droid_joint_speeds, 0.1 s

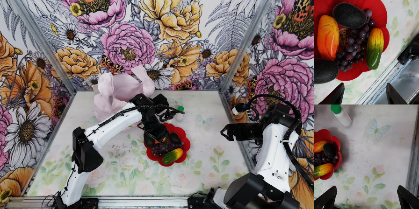R joints -39 79 79 -77 -28 -42, 258 -403 223, 47 24 -85, 17 -97 -18, 94. L joints -49 128 130 -84 23 -7, 251 -81 162, -21 -34 -92, -65 -65 39, 66. Camera -63 -60 797, 64 -1 -76, -1 -100 0

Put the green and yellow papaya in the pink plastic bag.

[0.00, 0.00, 0.00, 0.00, 0.00, 0.00, 0.00, -0.07, -0.10, -0.62, 0.56, 0.13, 0.11, 0.32]
